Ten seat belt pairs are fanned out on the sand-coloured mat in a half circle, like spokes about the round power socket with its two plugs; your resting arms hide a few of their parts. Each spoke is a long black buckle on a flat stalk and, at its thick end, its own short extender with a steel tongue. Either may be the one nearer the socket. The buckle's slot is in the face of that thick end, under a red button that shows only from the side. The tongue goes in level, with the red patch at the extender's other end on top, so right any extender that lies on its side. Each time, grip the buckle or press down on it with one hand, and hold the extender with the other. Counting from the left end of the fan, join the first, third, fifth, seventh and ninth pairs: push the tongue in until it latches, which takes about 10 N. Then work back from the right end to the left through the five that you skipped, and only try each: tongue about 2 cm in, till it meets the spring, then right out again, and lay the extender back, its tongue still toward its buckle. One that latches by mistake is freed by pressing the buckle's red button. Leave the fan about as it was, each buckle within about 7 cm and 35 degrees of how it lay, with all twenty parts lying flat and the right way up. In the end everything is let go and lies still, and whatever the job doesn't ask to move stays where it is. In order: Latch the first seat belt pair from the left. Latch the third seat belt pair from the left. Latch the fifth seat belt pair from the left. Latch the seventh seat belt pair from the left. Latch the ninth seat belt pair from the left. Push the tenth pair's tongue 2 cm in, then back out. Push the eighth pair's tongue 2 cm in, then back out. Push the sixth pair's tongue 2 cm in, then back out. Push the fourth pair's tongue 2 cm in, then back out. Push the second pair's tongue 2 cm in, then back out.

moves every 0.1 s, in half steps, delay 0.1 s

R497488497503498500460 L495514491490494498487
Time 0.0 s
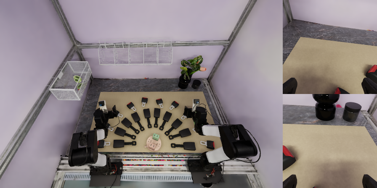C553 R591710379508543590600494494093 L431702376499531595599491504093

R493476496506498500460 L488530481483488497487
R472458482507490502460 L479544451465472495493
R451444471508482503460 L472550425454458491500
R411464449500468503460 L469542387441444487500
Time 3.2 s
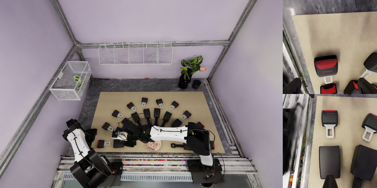C553 R460707313431573500500499600000 L415710314509599512507487599080

R492500494 L501492499
R492500494 L503492497
R492498494 L503492497
R493500496 L503492497
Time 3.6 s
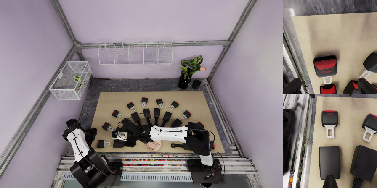C553 R459707313431573500499499600000 L415710314508599513507487599080

R496502496 L503494497
R500504497 L504496496
R500502497 L504500496
L503500497
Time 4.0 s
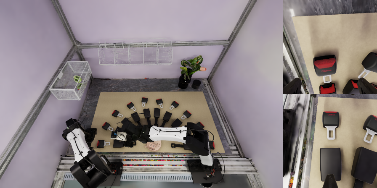C553 R459707313432573500499499600000 L415709314508599512507487599080

hold
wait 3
R500506500499500499500 L507500502501494499500
R500510500499500496500 L513502502499486499500
R497526503496498493500 L535510505499484496500
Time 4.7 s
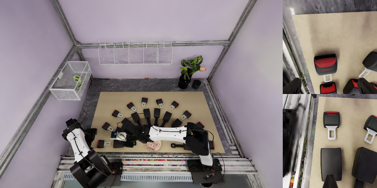C553 R458707312432573499498500600000 L416709314509599512505487599080

R496538504495498488500 L552518506497482494500
R494544508495498488500 L551536505495488491500
R495546510496500490500 L538548503490492490500
R498534510499502493500 L520558501488496487500
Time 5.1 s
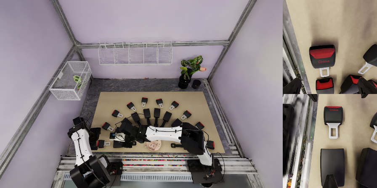C553 R456714312436577496497502600000 L423711315512599511502489599080

R500524508 L508564500485498484500
R500514508 L504564496485500484500
R500514511 L504560496486500485500
R501516510 L503548492489500488500
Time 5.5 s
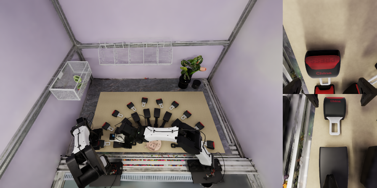C553 R456717312438578496497503600000 L424720315520598502500497600080

R502518511 L505538490490502490500
R512526508500502497500 L502526487493502493500
R521538505499502490500 L498520483493502496500
R530546502498502486500 L499516484494500497500
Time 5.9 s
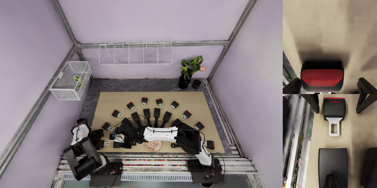C553 R456719312438578496496503600000 L423723315523597500500500600080

R533552500496502484500 L502514485
R530542502498504486500 L505512487
R524534502498502489500 L506512486
R525534504498504489500 L506512486
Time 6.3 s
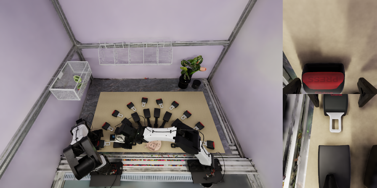C553 R457720312439579495496503600000 L423724315523597500500500600080

R525534504498504489500 L506512486
R525534504498504489500 L505510487
R525534504498504489500 L503508492
R525534504498504489500 L502504496
R525534504498502489500
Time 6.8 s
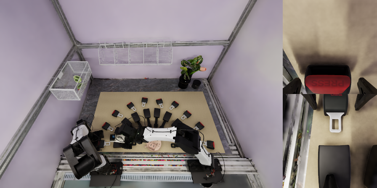C553 R457720312439579495496503600000 L424725314524597498501502600080

R525534504498504489500
R525534504498504489500
R525534501498502489500
R531540501498504486500 L500500500500500500460
R537544501498504483500 L501500499500500500460
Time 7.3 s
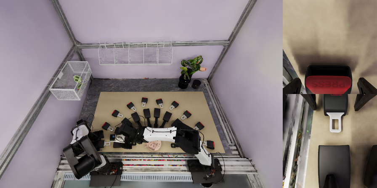C553 R457720312439579495496503600000 L424725314525597498501502600062

R554564496495504474500 L502500496500500500472
R574584494493506463500 L502498496500500500485
R601614485491506449500 L503492497499500499485
R625642479488506437500 L504486496500500497485
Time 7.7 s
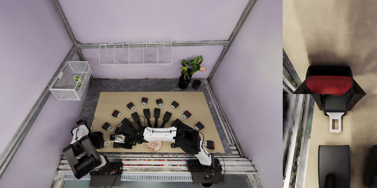C553 R457720312439579495496503600000 L424725314525597498501502600050

R645666474484506427500 L503484494
R664688468483506417500 L502480493501498499490
R671696466482506416500 L502482493
R675704465481506412500 L500484494501496501490
R671700466480506414500 L502488496
